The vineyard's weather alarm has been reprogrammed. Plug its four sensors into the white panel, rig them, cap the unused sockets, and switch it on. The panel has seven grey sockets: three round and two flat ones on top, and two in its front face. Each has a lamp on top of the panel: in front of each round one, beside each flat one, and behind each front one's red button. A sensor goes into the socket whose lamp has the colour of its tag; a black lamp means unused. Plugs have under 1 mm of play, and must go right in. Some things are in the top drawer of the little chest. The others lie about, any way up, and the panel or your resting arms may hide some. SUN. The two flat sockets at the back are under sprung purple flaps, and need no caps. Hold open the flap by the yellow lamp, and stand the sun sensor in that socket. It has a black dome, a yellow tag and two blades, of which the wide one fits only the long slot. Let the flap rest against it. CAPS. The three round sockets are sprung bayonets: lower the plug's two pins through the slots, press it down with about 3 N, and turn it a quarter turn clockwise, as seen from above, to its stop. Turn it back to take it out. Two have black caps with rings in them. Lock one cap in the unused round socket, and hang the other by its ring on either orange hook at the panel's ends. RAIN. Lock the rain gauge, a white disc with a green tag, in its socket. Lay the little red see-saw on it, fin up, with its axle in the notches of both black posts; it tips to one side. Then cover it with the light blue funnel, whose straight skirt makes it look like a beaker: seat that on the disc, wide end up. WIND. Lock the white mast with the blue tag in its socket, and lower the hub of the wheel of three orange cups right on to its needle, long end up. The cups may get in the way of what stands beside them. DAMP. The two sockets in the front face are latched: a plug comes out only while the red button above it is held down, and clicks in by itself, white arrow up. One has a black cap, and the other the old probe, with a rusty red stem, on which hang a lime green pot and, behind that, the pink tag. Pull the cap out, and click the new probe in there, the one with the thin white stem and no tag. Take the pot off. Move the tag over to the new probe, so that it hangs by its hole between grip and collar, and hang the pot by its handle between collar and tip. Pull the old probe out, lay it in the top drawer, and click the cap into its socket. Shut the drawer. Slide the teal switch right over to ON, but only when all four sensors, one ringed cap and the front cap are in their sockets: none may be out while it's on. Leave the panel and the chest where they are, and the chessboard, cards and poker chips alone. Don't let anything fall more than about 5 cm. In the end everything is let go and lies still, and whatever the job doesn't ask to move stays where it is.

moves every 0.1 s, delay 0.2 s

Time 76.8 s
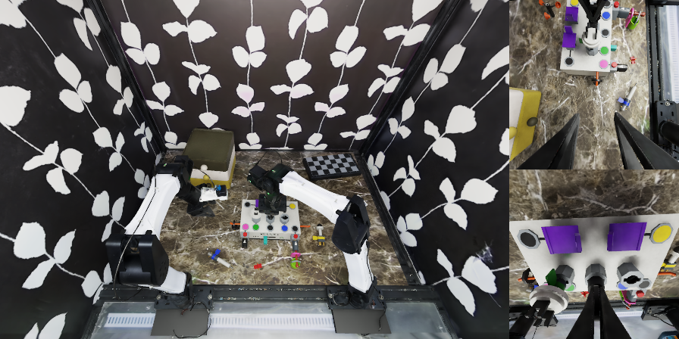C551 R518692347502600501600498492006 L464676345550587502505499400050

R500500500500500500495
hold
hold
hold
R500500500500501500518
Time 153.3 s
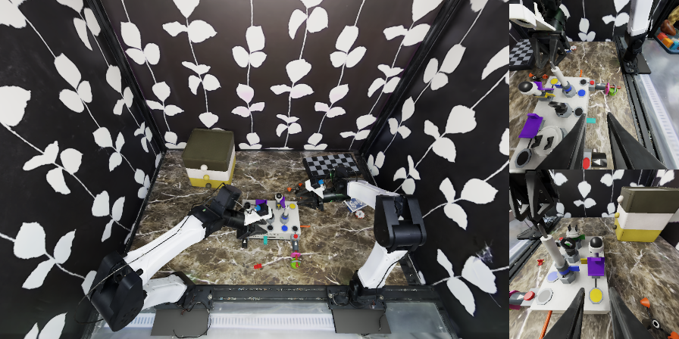C551 R545688363406534503503499600033 L511677325582557502504497400030

L484539479498490514500
L485540480498490513500
L486537483500490511500
L488533486501490510500
L492522492502492507500
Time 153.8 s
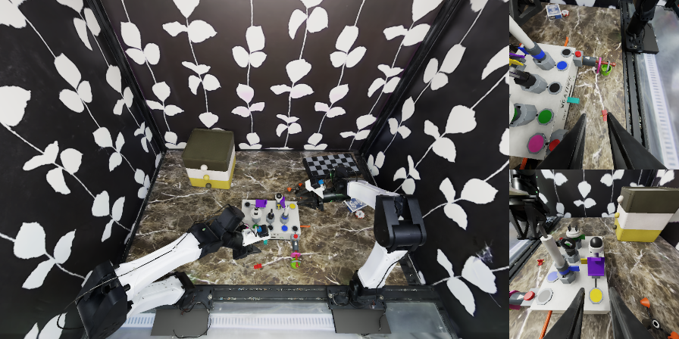C551 R545688363406534503503499600033 L505692314569572505512496401030

L495517495502492505500
L496514497502492504500
L496515495502494504500
L496513496501494503500
L497509498501495502500
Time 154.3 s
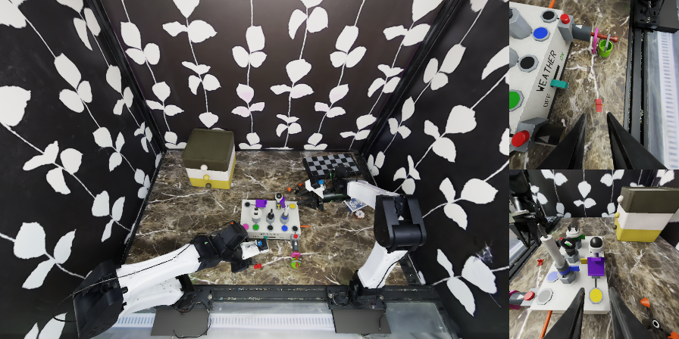C551 R545688363406534503503499600033 L502703308560579509518498402030

L498507499501495501500
L499505499501496501500
L499505498501497501500
L499505498501497501500
L499506497501497501500
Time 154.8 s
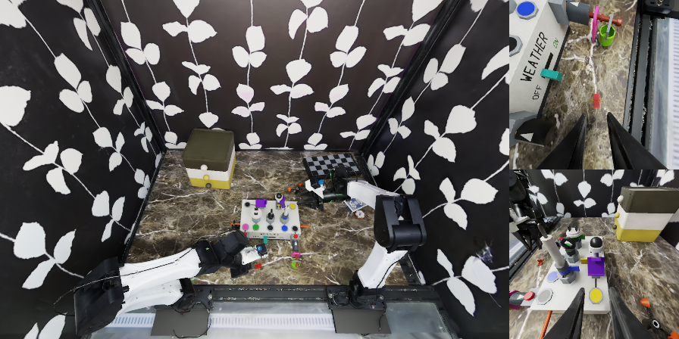C551 R545688363406534503503499600033 L500707306556582512522499402030

L499505498
L499502500
hold
L501499502
hold
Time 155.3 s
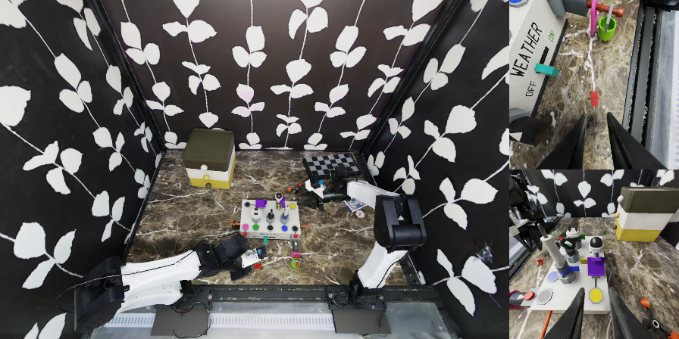C551 R545688363406534503503499600033 L500710305554583513523500403030

hold
hold
hold
hold
hold
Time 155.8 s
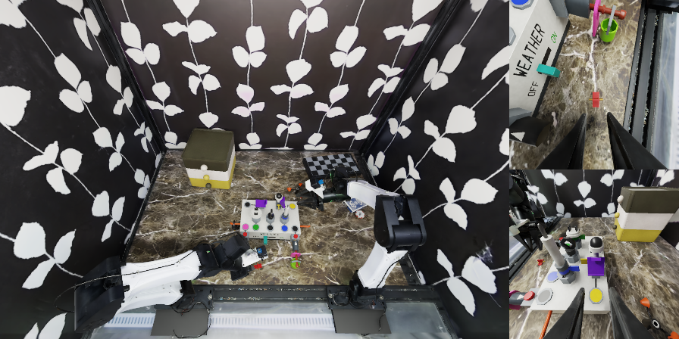C551 R545688363406534503503499600033 L500709305555583514524501403030

L507505502500500498500
L513509504501500497500
L514510504
L514510503
L514507504501500497500
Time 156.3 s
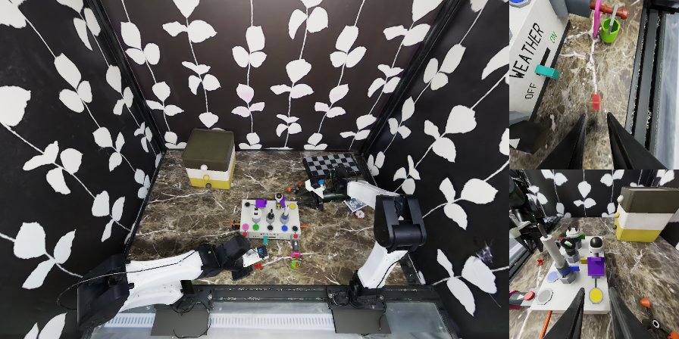C551 R545688363406534503503499600033 L501712306555582514524501403030

L512508504
L510508504
L508506503
L506506501
L503507500500501501500
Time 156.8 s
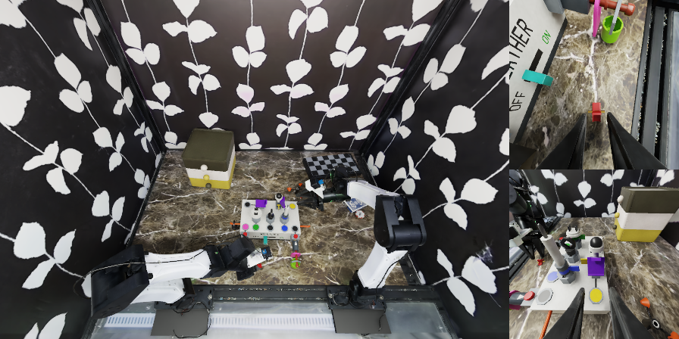C551 R545688363406534503503499600033 L505715307556581515524500403030

L501509499499501502500
L501508499
L501505500
L501503500
L500503499
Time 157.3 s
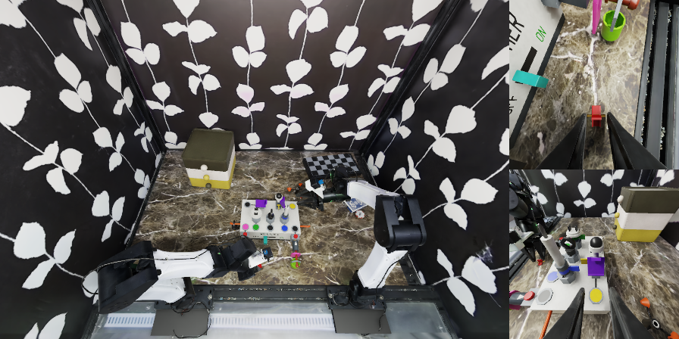C551 R545688363406534503503499600033 L506717307556582514524500403030

L500503499
L499503499
L499503499
L500502499499500501476
L500501499500500501476
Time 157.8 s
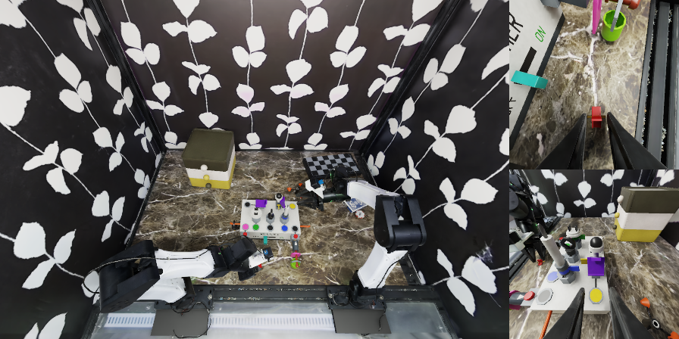C551 R545688363406534503503499600033 L506718307556582514524500403030

L500500500500500500489
L500500500500500500494
L500500500500500500494
L500500500500500500494
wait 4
L500493500
L499485500
L499468507500501501490
L500451515500502500490
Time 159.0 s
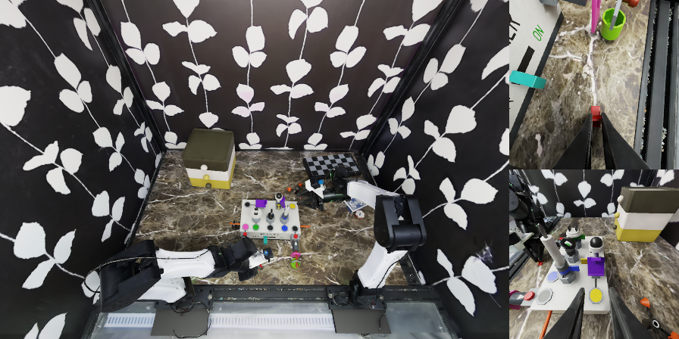C551 R545688363406534503503499600033 L506718306555582514524500403013

L501438524500505499490
L497437526499508500490
L492441522498511503490
L491443518497513504490
L491446516496514504490
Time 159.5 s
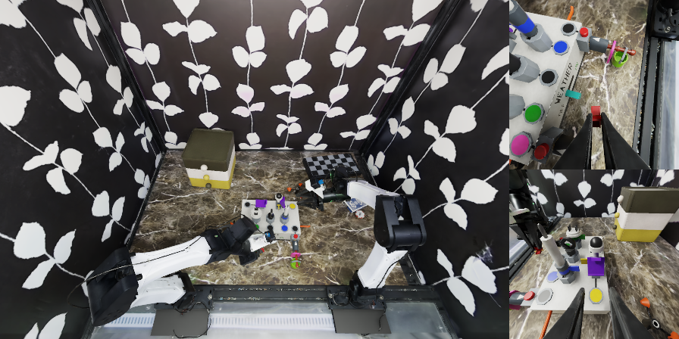C551 R545688363406534503503499600033 L508697317558580516524502403013

L491450517496515504490
L491463519495515504490
L492474521495516503490
L493485517495515503490
L494492518496515501490
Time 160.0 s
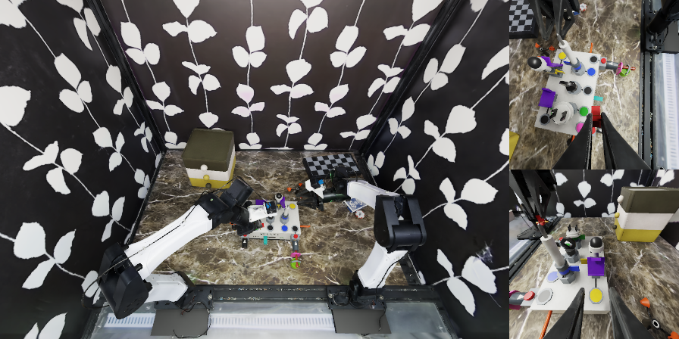C551 R545688363406534503503499600033 L507676332557581511514503401013

L496494518497515500490
L497494520498514499490
L498494517498512498490
L499494509498510497490
L500496504498508497490
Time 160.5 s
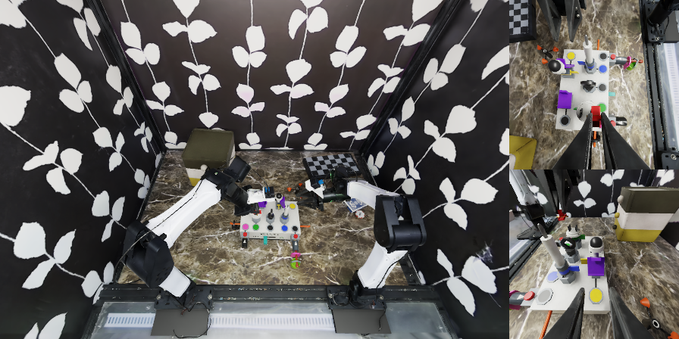C551 R545688363406534503503499600033 L505675344555584502502501400013

L501499502499507497490
L502500503499506497490
L502498503499505496490
L502498501499503496490
L502499499498502496490
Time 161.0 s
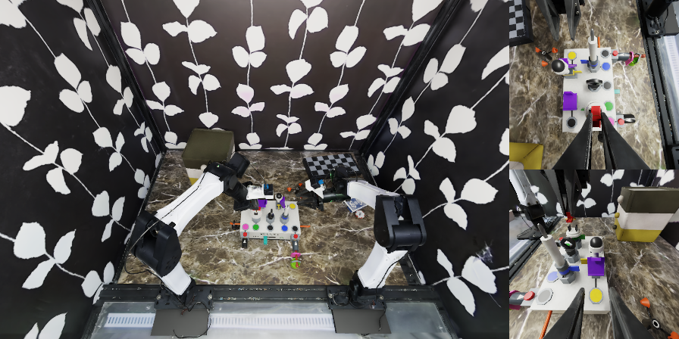C551 R545688363406534503503499600033 L504676348555584498494501400013

L502500498498502497490
L501504497498501497490
L501504496497501497490
L501503496497501498490
L501499497497501497490
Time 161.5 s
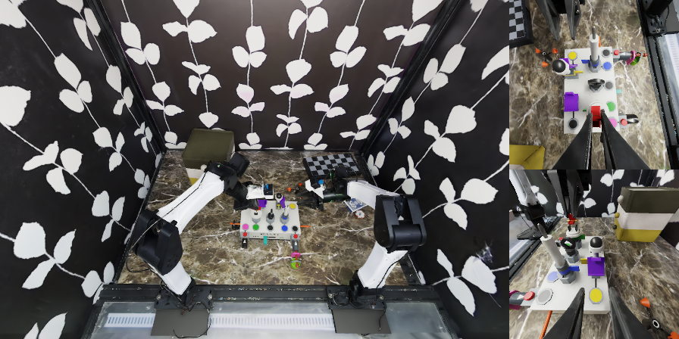C551 R545688363406534503503499600033 L504678348555583498493502400013

L501498497498501497490
L501498497498501497490
L501498497497501497490
L501499497498501498490
L500499497
L500500497
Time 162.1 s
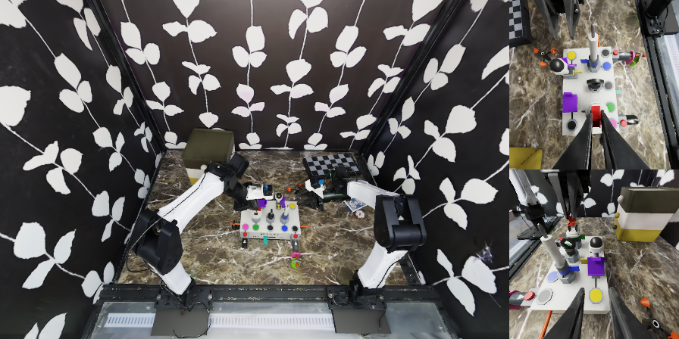C551 R545688363406534503503499600033 L505678348556583497493501400013

L500501497
L499501498
L499501498
hold
hold
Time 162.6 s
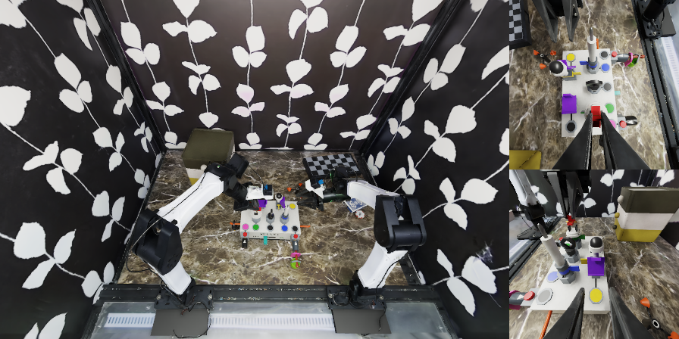C551 R545688363406534503503499600033 L505678348557582496492500400013

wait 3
L499501501
L499502501
L498503501
L497503501
L498501502
L499500503
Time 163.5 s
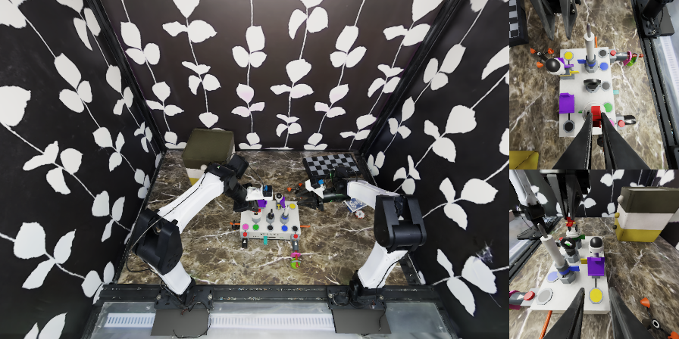C551 R545688363406534503503499600033 L504679347557582494492499400013

L500498504
L500498503
L500498503
L500498503
L500498503
L500498502
L501498502
hold
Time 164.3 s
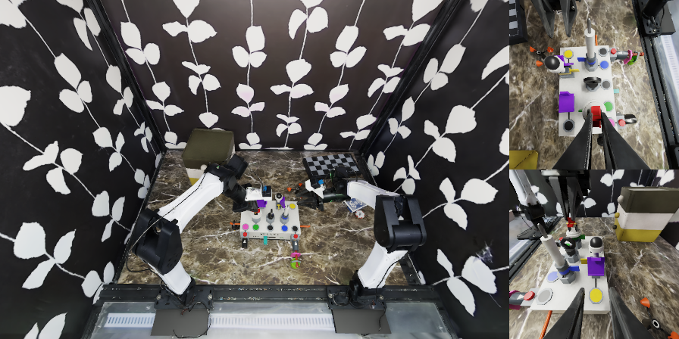C551 R545688363406534503503499600033 L504679347556582495492499400013

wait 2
L501500500
L501501500
L501503500
L501504500
L500507499
L500510498
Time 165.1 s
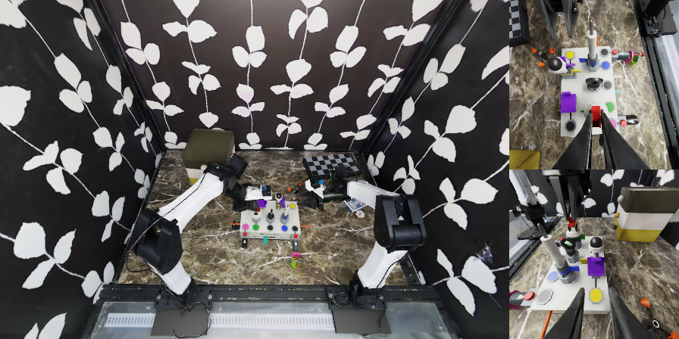C551 R545688363406534503503499600033 L504679348557582496492500400014

L500509497
L500506498
L500503499
L500502498
L500502498
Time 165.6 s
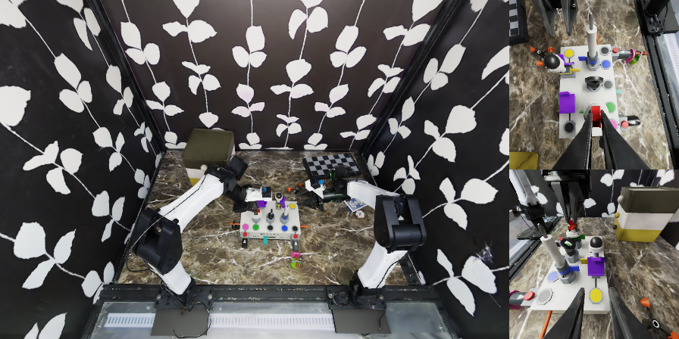C551 R545688363406534503503499600033 L504681348557582496492500400014

L500502498
L500502498
L500502498
hold
hold
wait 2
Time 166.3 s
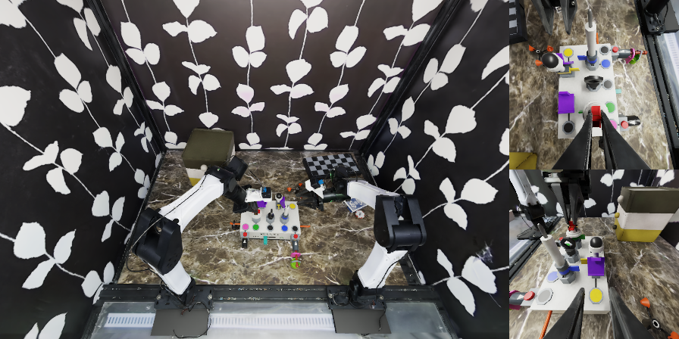C551 R545688363406534503503499600033 L504682348557582495492500400014

L501500500500500505490
L501500500500500511490
L501500500501500516490
L500501501501499520490
L497504500500498522490
L495505500500497523490
L494505500500497517490
L493505500500497512490
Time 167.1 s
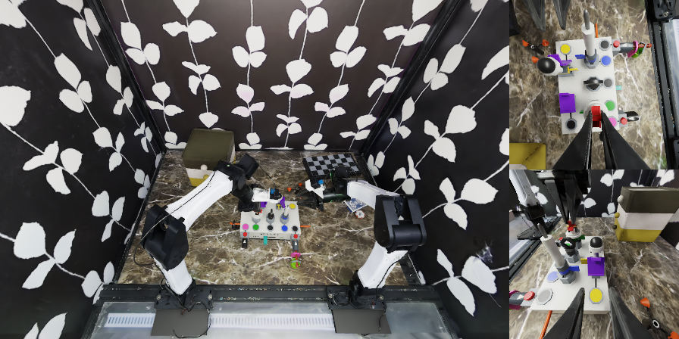C551 R545688363406534503503499600033 L506681347542590497490501400014

L492505500499497508490
L494503501499498506490
L496503501499498504518
L497502501499499504518
L498501501499499503515
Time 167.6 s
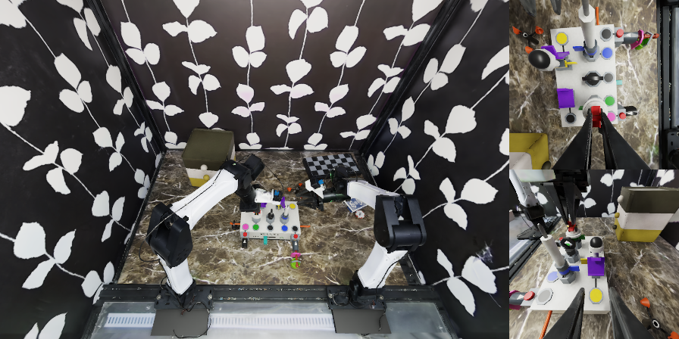C551 R545688363406534503503499600033 L505681347533594498492501400015

hold
hold
hold
R513495499499501500510
R526490499498501500510
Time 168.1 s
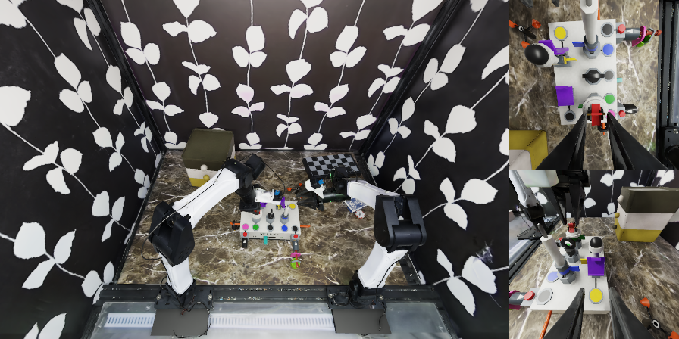C551 R545688363406534503503499600033 L505682348530595497493499400030

R538485498497502500506 L498495499
R542482495496502500500 L494490497499500501500
R535485488494500501500 L492487496498500501500
R519482481493503500500 L490477499499500500500
R506479477493507499500 L489470502500500499500
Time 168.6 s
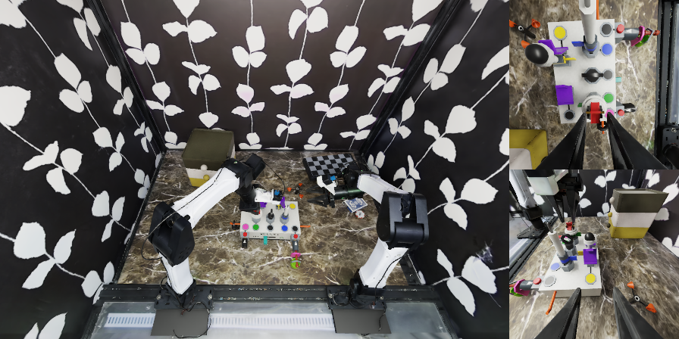C551 R558684365407535508508499600043 L504680347530595497493499400030

R488476474494512498500 L489475500497499496469
R476472477496515496500 L488485495493499494469
R471475486498516496500 L490497488489499494488
R469478495497518497500 L493500484487499491531
R470481500496522497500 L495502482485499488531
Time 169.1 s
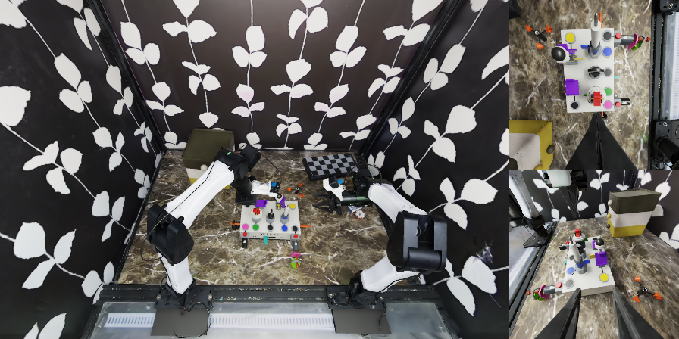C551 R557676354408537515518505598043 L501672349532595497496498400000

R472482501495523497500 L495504482485499487521
R472477502497524497500 L496501481485499486500
R472475503498526498500 L498498481486499484500
R474478502498526498500 L499496481486499484500
R475478501498528498500 L498495480486498484500
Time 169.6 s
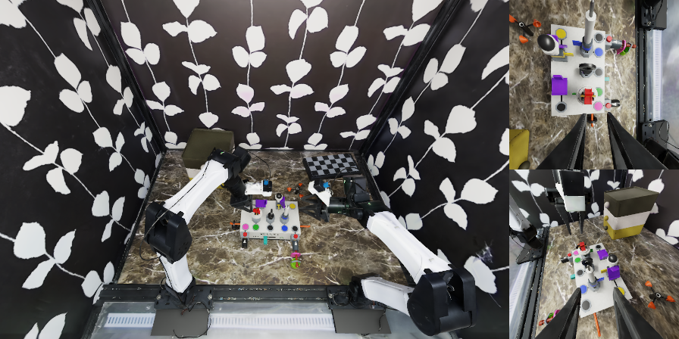C551 R542669346414543528534508594043 L498675345541589483500482402030

R476477503499529498500 L498494480486498483500
R478476503499529498500 L498494480487498483500
R478471505501531499500 L498495480486497483500
R478466505502532500500 L499495480486497482500
R481469505502530500500 L499494481487497483500
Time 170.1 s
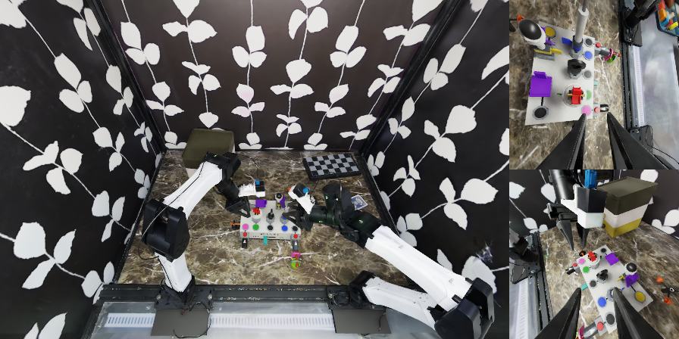C551 R528665338425551541552510585043 L496678341554579470501464407030

R481480504501532500500 L498505480486497482469
R480488502501534499500 L498515480485496481469
R486490503501529500500 L499515483488496483488
R491494505502528501500 L500520489490496483500
R495496506503528503500 L502525492490496483500
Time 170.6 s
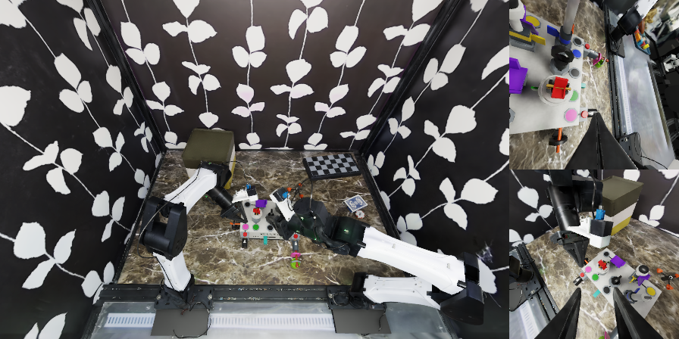C551 R514661331440557556571507570043 L494683334566564459500446416000

R489500500503527503500 L500535491488496483500
R491497501503521504500 L501526493491496486500
R492503502503521504500 L502510497497497489500
R492508500503522504500 L504496501501498491500
R485514495503522504500 L503493501501498493500
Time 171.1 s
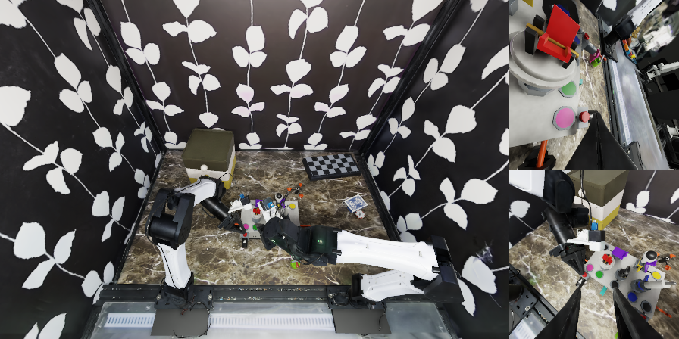C551 R508667328457562566585503552043 L493696331574549453496434425000

R484521493503522503500 L502493499500498494500
R487522494503523503500 L502494499500498494500
R488521494504523504500 L501495499500498495500
R492509498505519505500 L500496498499499497500
R492511497505518505500 L500497498
